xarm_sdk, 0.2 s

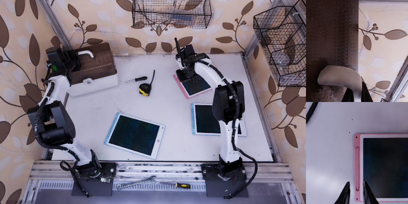R 487 -133 89, 33 15 -93, 39 -92 -1, 18. L 514 415 250, 91 1 -41, 40 13 91, 10. Camera -131 5 917, 49 3 -87, 2 -100 -2
right.set_servo_cartesian([486.5, -132.8, 89.0, -179.5, -21.2, 22.6])
right.set_gripper_position(162)
left.set_servo_cartesian([513.9, 414.6, 250.5, 114.2, 6.3, 93.6])
left.set_gripper_position(92)

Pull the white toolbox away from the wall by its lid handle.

right.set_servo_cartesian([486.4, -132.8, 88.8, -179.5, -21.1, 22.6])
right.set_gripper_position(157)
left.set_servo_cartesian([501.9, 401.4, 254.5, 114.2, 5.8, 79.0])
left.set_gripper_position(0)
